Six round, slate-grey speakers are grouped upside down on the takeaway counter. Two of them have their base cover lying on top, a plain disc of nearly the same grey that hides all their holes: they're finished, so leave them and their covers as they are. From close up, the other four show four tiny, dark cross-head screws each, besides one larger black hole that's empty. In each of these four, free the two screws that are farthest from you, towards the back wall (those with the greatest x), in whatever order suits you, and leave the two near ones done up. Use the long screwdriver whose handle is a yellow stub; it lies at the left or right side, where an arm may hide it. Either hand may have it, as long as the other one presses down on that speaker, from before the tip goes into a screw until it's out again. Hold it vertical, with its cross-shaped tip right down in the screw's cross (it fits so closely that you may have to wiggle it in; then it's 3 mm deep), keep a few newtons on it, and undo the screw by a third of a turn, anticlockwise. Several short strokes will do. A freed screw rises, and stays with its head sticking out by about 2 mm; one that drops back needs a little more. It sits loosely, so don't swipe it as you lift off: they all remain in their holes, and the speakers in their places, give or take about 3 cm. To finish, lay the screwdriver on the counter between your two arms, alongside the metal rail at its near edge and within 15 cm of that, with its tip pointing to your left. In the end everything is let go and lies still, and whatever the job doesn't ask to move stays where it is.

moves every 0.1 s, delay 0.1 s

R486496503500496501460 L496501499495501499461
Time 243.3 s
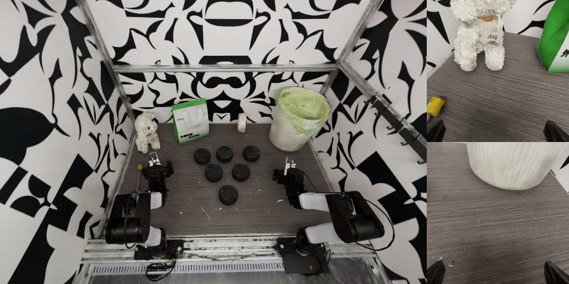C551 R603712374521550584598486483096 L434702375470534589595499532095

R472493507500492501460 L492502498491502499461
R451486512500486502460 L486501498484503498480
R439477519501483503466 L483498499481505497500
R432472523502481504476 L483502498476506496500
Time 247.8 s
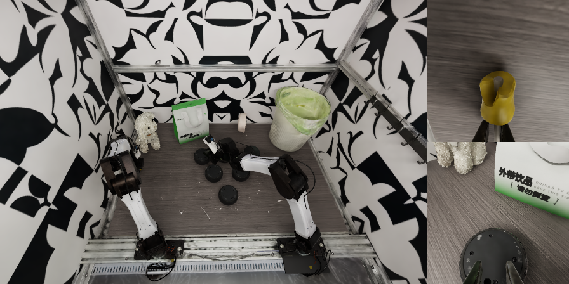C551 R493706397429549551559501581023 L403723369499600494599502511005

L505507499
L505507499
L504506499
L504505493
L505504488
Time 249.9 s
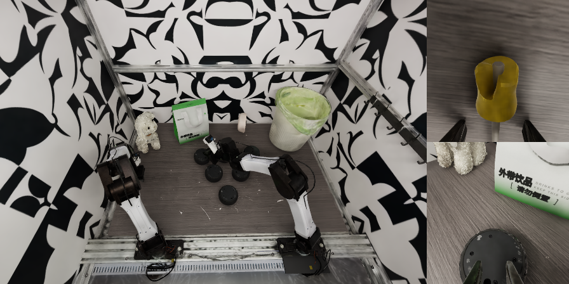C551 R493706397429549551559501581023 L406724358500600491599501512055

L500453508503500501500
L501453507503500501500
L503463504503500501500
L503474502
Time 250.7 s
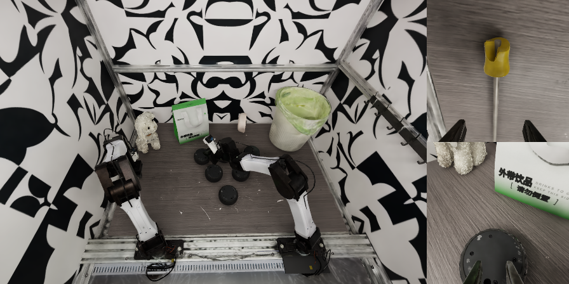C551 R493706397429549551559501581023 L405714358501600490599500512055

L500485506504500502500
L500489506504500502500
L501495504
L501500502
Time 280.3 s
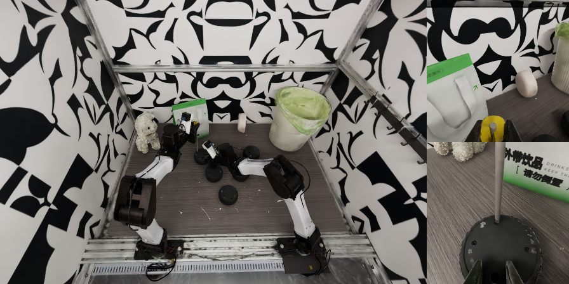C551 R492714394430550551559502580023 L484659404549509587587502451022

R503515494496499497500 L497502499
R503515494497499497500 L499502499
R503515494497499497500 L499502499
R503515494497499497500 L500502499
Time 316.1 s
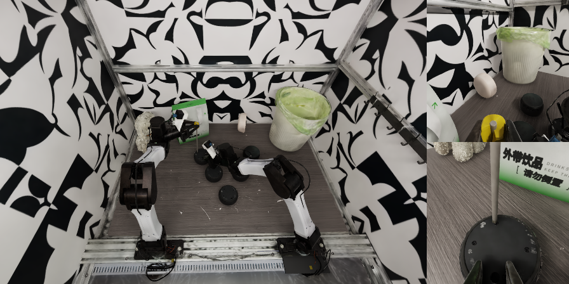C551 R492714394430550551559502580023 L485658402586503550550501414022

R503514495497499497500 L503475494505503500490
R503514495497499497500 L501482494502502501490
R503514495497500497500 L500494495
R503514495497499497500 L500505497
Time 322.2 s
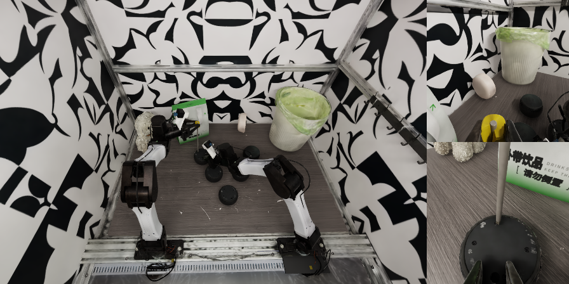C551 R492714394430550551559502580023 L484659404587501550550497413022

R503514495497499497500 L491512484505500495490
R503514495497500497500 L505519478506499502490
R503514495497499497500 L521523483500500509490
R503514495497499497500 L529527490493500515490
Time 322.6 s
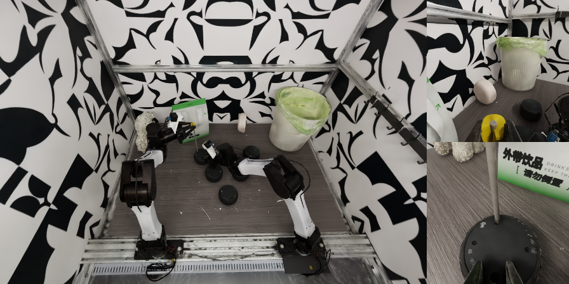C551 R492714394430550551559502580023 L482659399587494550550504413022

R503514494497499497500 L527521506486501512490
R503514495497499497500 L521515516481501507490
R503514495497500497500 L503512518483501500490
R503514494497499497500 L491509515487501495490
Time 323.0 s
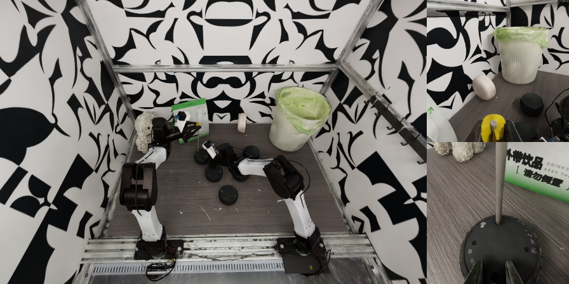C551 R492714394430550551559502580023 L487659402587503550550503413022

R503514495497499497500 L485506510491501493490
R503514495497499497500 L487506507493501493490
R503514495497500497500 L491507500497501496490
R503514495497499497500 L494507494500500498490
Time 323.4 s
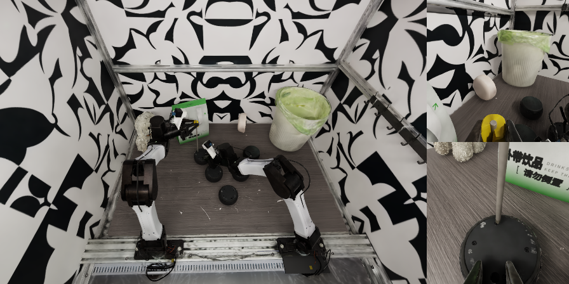C551 R492714394430550551559502580023 L483659404587500550550496413022

R504514495497499497500 L496508490502500499490
R503514495497500497500 L497509489503500500490
R503514495497499497500 L501507492501500502490
R503514495497499497500 L504506495
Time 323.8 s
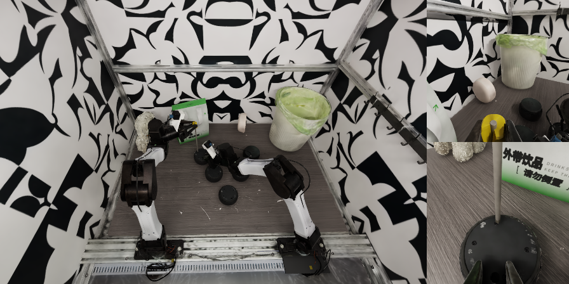C551 R492714394430550551559502580023 L483659401587496549549500413022

R503514494497499497500 L506505497499500504490
R503514495497499497500 L507504497499500504490
R503514495497499497500 L506504497499500504490
R503514495497499497500 L504504499499499503490
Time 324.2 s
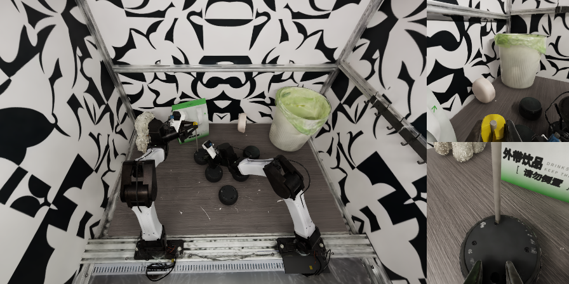C551 R492714394430550551559502580023 L483659401588497548548502412022

R503514495497500497500 L503504499498499502490
R503514495497499497500 L503504500498499502490
R503514495497499497500 L502504500498499502490
R503514495497499497500 L502504500498499502490
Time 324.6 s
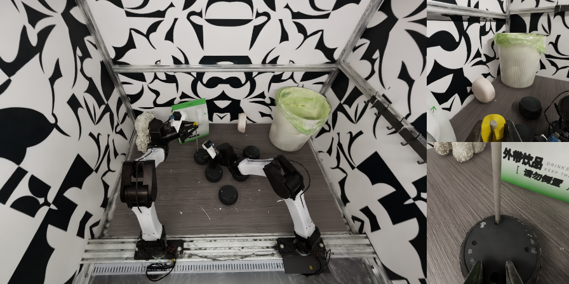C551 R492714394430550551559502580023 L484659401588497548548502412022

R503514495497499497500 L501504500498499502490
R503514495497500497500 L501504501
R503514495497500497500 L500504501
R503514495497499497500 L499504501
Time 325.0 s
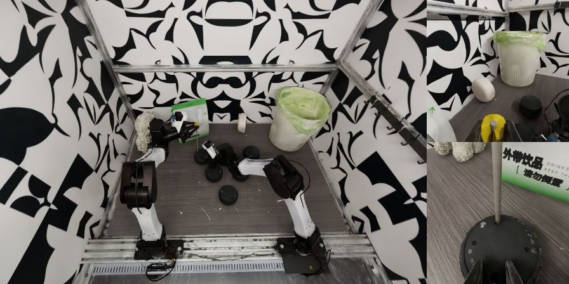C551 R492714394430550551559502580023 L485659400588499548548504412022

R504514495497499497500 L499504501
R503514495497500497500 L499503501
R503514495497500497500 L500501506496500500490
R503514495497499497500 L502498510496500501490
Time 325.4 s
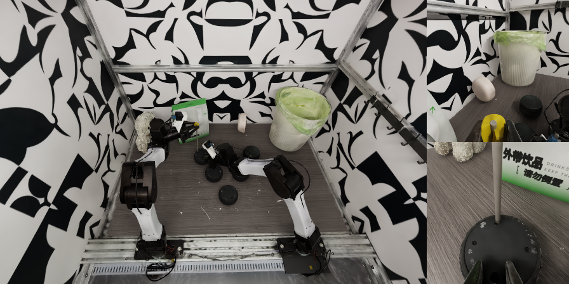C551 R492714394430550551559502580023 L485659401587499549549503413022

R503514495497499497500 L502498509497500501490
R503514495497500497500 L505499509497501502490
R503514495497500497500 L507499509497501502490
R503514495497499497500 L507499509497501502490
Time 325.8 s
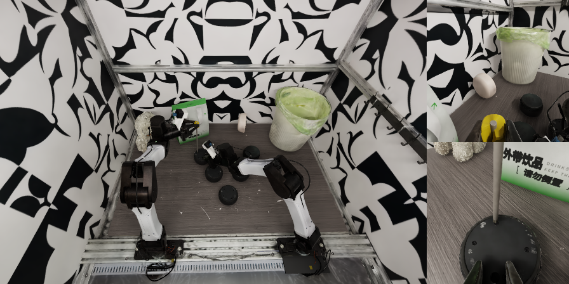C551 R492714394430550551559502580023 L485659403587504549550499413022

R504514495497499497500 L507499509498501501490
R503514495497499497500 L507499508498502501490
R503514495497499497500 L507499507
R503514495497499497500 L505499505
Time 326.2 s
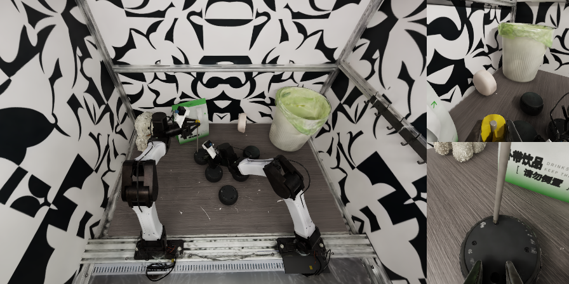C551 R492714394430550551559502580023 L486659406587508549550496413022

R503514495497499497500 L504498502
R503514495497499497500 L503498501
R503514495497500497500 L503498501
R503514495497499497500 L501498501501501500490
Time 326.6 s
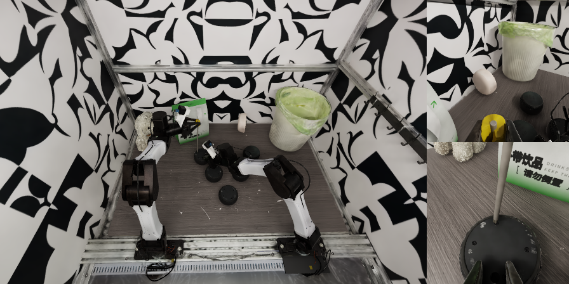C551 R492714394430550551559502580023 L486659406587508549550496413022

R503514495497499497500 L499498501
R503514495497499497500
R503514495497499497500 L499498499
R503514495497500497500
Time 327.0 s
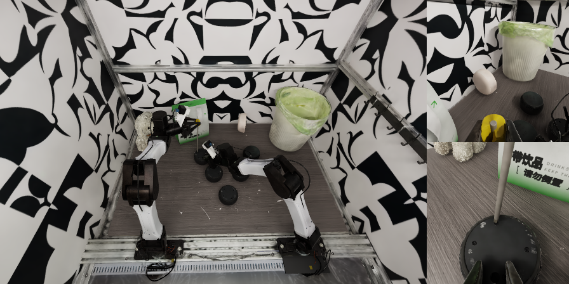C551 R492714394430550551559502580023 L486659406587508549549496413022

R503514495497499497500 L501498499
R503514495497499497500 L501498499
R503514495497500497500 L500498499
R503514495497500497500
R503514495497499497500
R504514495497499497500 L501498499
R503514495497499497500 L501498499
R503514495497499497500
R503514494497499497500
R503514495497499497500
R503514495497500497500 L503500499
R503514495497500497500 L506501498
R503514495497499497500 L505501498
R503514495497499497500 L504501499
R503514495497499497500 L504501499
R503514495497499497500 L504501500
R503514495497499497500 L501500498
R503514495497499497500 L498500496503499499490
R504514495497500497500 L497500494504499498490
R503514495497499497500 L496500492505499497490
R503514494497499497500 L495499491504499497490
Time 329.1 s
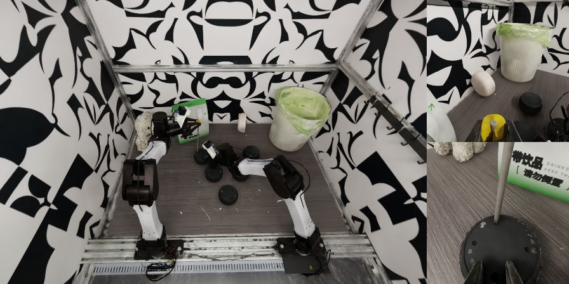C551 R492714394430550551559502580023 L487659405588505548548499412022

R503514495497499497500 L494499491504498497490
R503514495497500497500 L492500491503498497490
R503514495497499497500 L492500491503498497490
R503514495497499497500 L492500492502498497490
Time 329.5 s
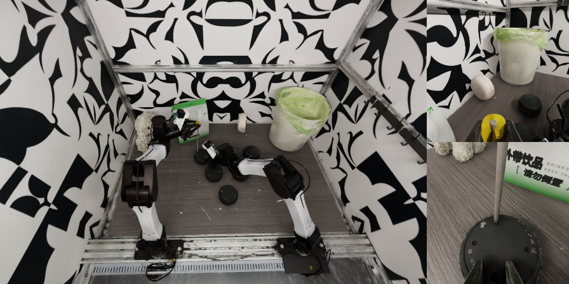C551 R492714394430550551559502580023 L486659402588501547547502412022

R503514495497499497500 L493500493502498497490
R503514495497499497500 L494500495501497498490
R503514495497499497500 L495501497
R503514495497500497500 L496501498
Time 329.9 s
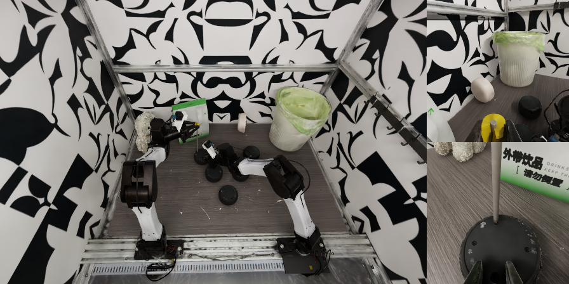C551 R492714394430550551559502580023 L485659401588498547547504412022

R503514495497499497500 L495501499498498499490
R503514495497499497500 L495501499498498499490
R503514495497499497500 L496501499498498499490
R503514495497499497500 L496501499498498499490
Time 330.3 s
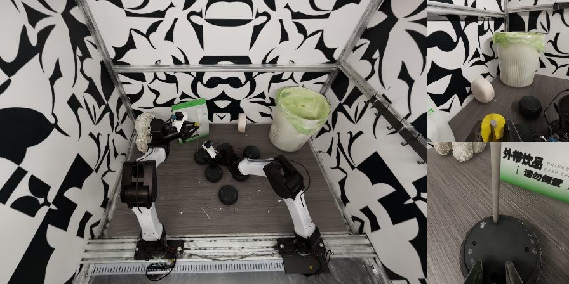C551 R492714394430550551559502580023 L485659400588498547547504412022

R503514494497499497500 L496501500498498499490
R503514495497500497500 L496501501498498500490
R503514495497500497500 L497501501
R504514495497499497500 L498501501
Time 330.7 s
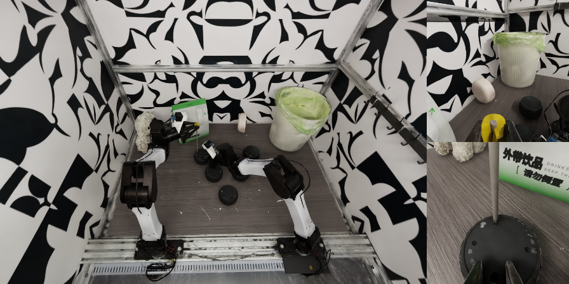C551 R492714394430550551559502580023 L485659400587497548548504413022

R503514495497499497500 L498501500
R503514495497499497500
R503514495497499497500
R503514495497499497500
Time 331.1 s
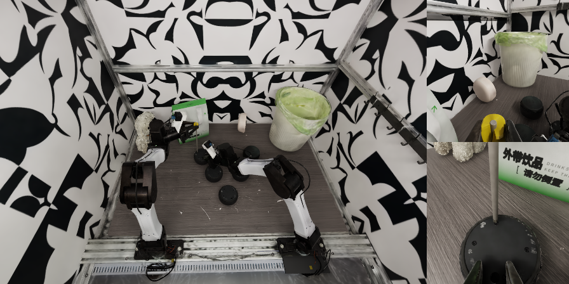C551 R492714394430550551559502580023 L484659400587498550550503413022

R503514495497499497500
R503514495497499497500
R503514495497499497500
R503514495497500497500
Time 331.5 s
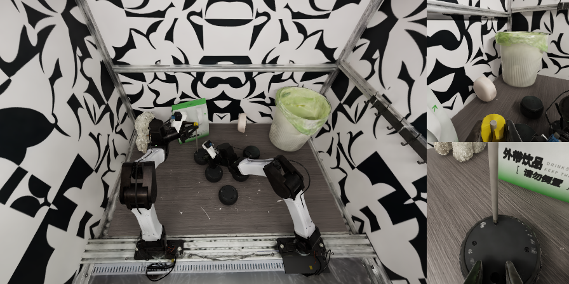C551 R492714394430550551559502580023 L484659400587498550550503413022

R503514495497499497500 L499500498501501499490
R503514495497499497500 L498499497
R503514495497500497500 L496499494504500498490
R503514495497500497500 L495500493505500497490
R503514495497499497500 L494499493505500497490
R503514495497499497500 L496499493505501497490
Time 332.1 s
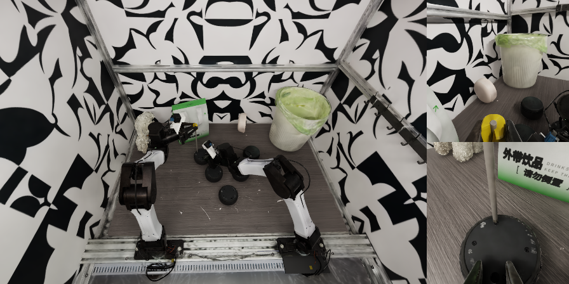C551 R492714394430550551559502580023 L483659398586495550551505414022

R503514495497500497500 L497500492505501497490
R503514495497500497500 L499500493505501498490
R503514495497499497500 L500499495504501499490
R504514495497499497500 L501499498
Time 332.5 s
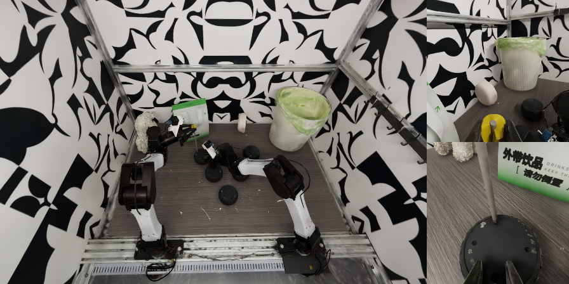C551 R492714394430550551559502580023 L482659397586491551551507414022

R503514495497499497500 L503499499
R503514494497499497500 L505500499
R503514495497499497500 L505499499
R503514495497499497500 L505499499
R503514495497499497500 L505500499
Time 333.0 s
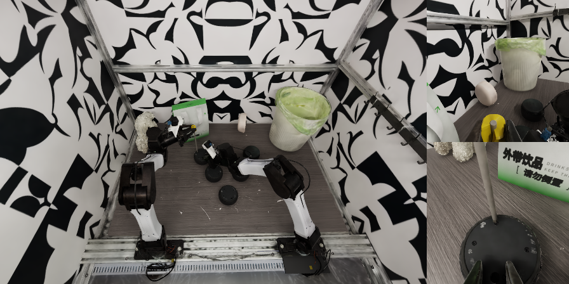C551 R492714394430550551559502580023 L482659396586491550551507414022

R503514495497499497500 L505499499
R503514495497500497500 L505499499
R503514495497500497500 L505499499
R503514495497499497500 L503500500
R504514495497499497500 L503499500
R503514495497499497500 L503499500
R503514495497500497500 L502499500
R503514495497499497500
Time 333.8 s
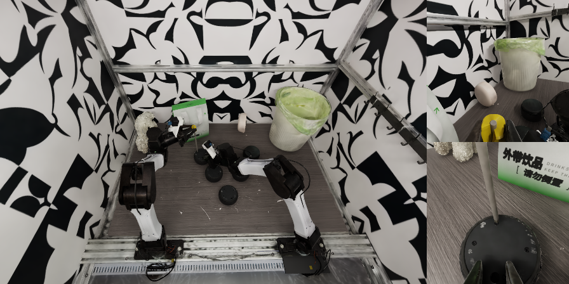C551 R492714394430550551559502580023 L482659396586491550550508414022

R504514495497499497500
R504514495497500497500
R503514495497499497500
R503514495497499497500 L498500502499500499490
R503514495497499497500 L496501502
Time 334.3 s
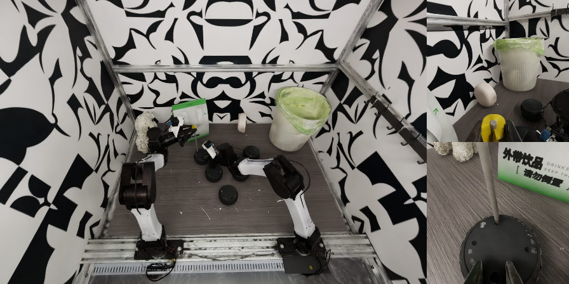C551 R492714394430550551559502580023 L482659396586490549550508414022

R503514494497499497500 L496501502
R503514495497499497500 L496500501
R503514495497500497500 L497501500
R503514495497499497500 L497501500
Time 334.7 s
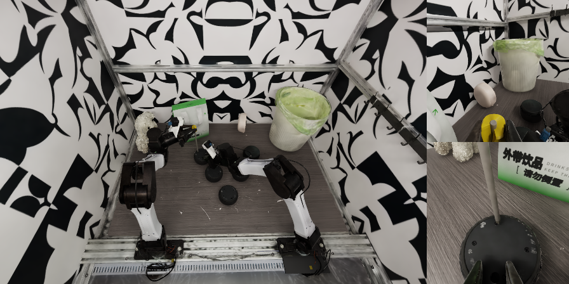C551 R492714394430550551559502580023 L482659396587490549550508414022

R503514495497499497500 L499500502498500501490
R503514495497499497500 L502500503496500502490
R503514495497500497500 L503500506495500502490
R503514495497500497500 L503500508494500503490
R504514495497499497500 L504500508494500503490
R503514495497499497500 L504500508493500503490
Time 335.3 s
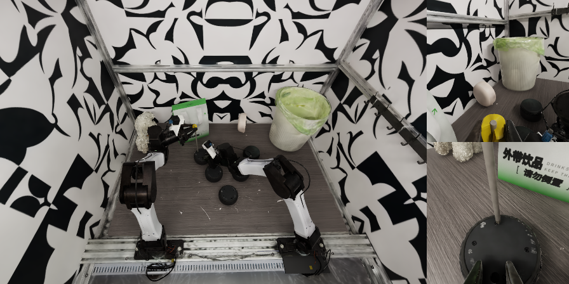C551 R492714394430550551559502580023 L483659398587493549549506413022

R503514495497499497500 L504501508493500503490
R503514495497499497500 L504501509493500503490
R503514495497499497500 L503501508493499503490
R503514495497499497500 L502501508494499503490
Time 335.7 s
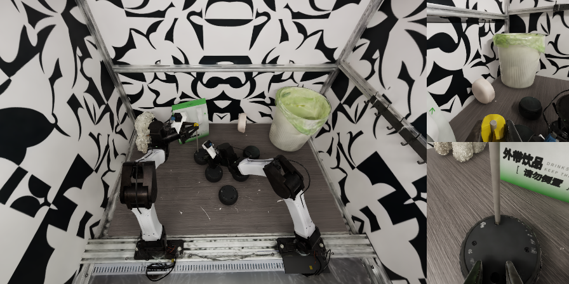C551 R492714394430550551559502580023 L485658400588498548548503412022

R503514495497499497500 L501501506496499502490
R503514495497500497500 L499501505497499501490
R503514495497500497500 L499501504
R503514495497499497500 L498501503
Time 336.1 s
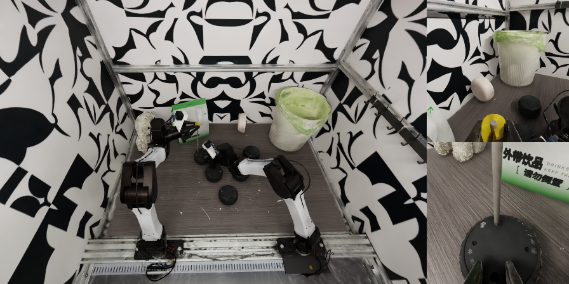C551 R492714394430550551559502580023 L485659401588499548548502412022

R504514495497499497500 L498501503
R503514495497499497500 L498501503
R503514495497499497500 L498501503
R503514494497499497500 L499501502
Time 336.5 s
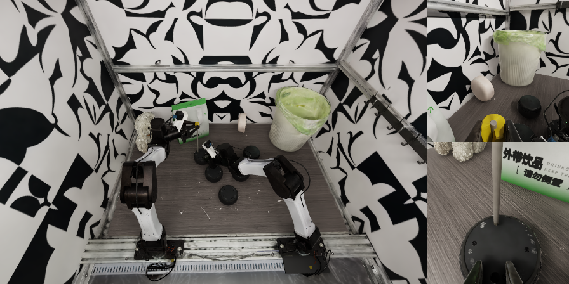C551 R492714394430550551559502580023 L485659401588500548548502412022

R503514495497500497500 L499501502
R503514495497499497500
R504514495497500497500
R503514495497499497500
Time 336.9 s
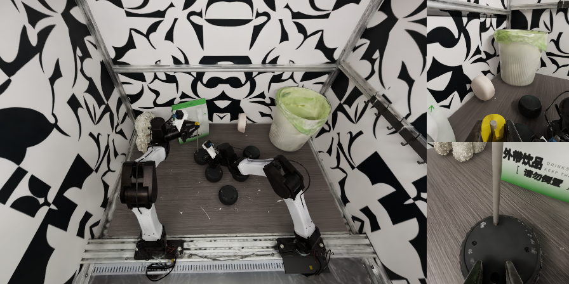C551 R492714394430550551559502580023 L485659401587500549549501413022

R504514495497499497500
R503514495497499497500 L499488500504499500490
R503514495497499497500 L499475500509499500490
R503514495497499497500 L499475500509499500490
R503514495497499497500 L500476499509499500490
R503514494497499497500 L500478498508500500490
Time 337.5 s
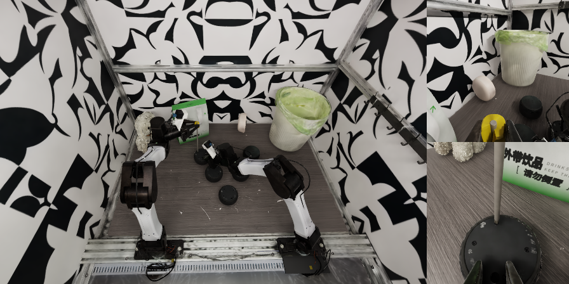C551 R492714394430550551559502580023 L485658402587500549549501413022

R503514495497500497500 L500479497508500501490
R503514495497500497500 L500479497508500501490
R503514495497499497500 L500478497509500500490
R504514495497499497500 L498480495506500500490
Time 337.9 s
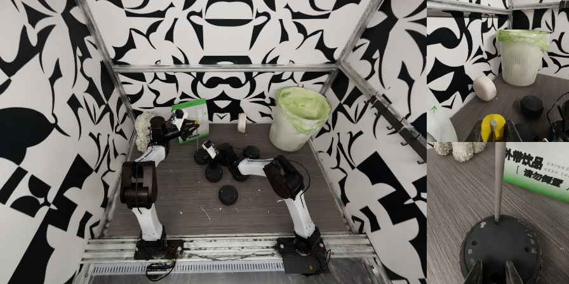C551 R492714394430550551559502580023 L485657402587500550550502413022

R503514495497499497500 L496483493503500499490
R503514495497499497500 L496487493
R503514495497499497500 L498492493
R503514495497499497500 L498498494
